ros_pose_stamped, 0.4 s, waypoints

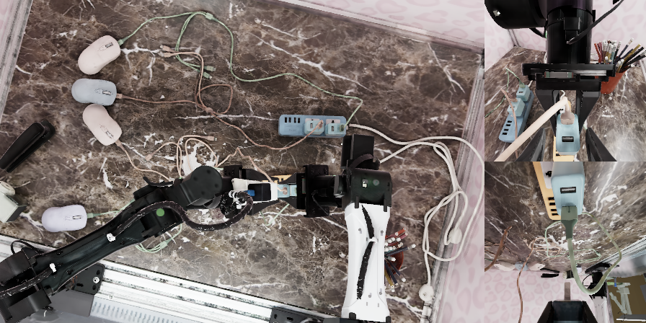R 310 -152 170, -17 65 -74, -97 -25 0, 26. L 304 -122 223, 25 -88 -40, -96 -27 0, 41. Camera 305 -52 1169, 4 0 -100, 24 -97 1
right_pose: {position: {x: 0.3102, y: -0.1521, z: 0.1703}, orientation: {x: -0.739, y: 0.571, z: 0.284, w: 0.219}}
right_gripper: {position: 0.0261}
left_pose: {position: {x: 0.3038, y: -0.1217, z: 0.2231}, orientation: {x: 0.667, y: -0.505, z: 0.435, w: 0.332}}
left_gripper: {position: 0.0414}

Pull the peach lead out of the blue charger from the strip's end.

right_pose: {position: {x: 0.3103, y: -0.1521, z: 0.1704}, orientation: {x: -0.738, y: 0.572, z: 0.281, w: 0.222}}
right_gripper: {position: 0.0000}
left_pose: {position: {x: 0.3074, y: -0.1386, z: 0.2222}, orientation: {x: 0.668, y: -0.500, z: 0.443, w: 0.329}}
left_gripper: {position: 0.0411}
